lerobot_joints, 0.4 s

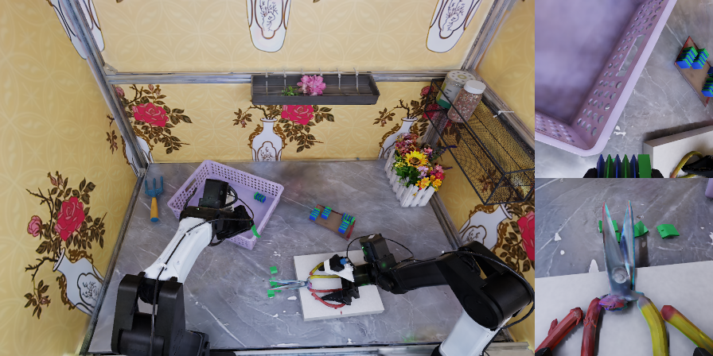R joints 29 101 32 19 -52 -43, 225 -37 40, -2 87 -49, 100 2 0, 84. L joints -7 81 57 -34 22 -28, 341 200 161, 46 -42 -78, 12 -84 53, 31. Camera -147 113 910, 67 3 -74, 4 -100 0
{"right_j1.pos": 28.9, "right_j2.pos": 101.5, "right_j3.pos": 31.6, "right_j4.pos": 18.9, "right_j5.pos": -51.9, "right_j6.pos": -43.0, "right_grip.pos": 91, "left_j1.pos": -6.8, "left_j2.pos": 80.7, "left_j3.pos": 57.2, "left_j4.pos": -33.6, "left_j5.pos": 21.9, "left_j6.pos": -28.1, "left_grip.pos": 34}

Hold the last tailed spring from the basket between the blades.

{"right_j1.pos": 28.9, "right_j2.pos": 101.5, "right_j3.pos": 31.6, "right_j4.pos": 18.9, "right_j5.pos": -51.9, "right_j6.pos": -43.0, "right_grip.pos": 92, "left_j1.pos": -2.5, "left_j2.pos": 71.2, "left_j3.pos": 41.9, "left_j4.pos": -16.7, "left_j5.pos": 35.5, "left_j6.pos": -10.0, "left_grip.pos": 29}
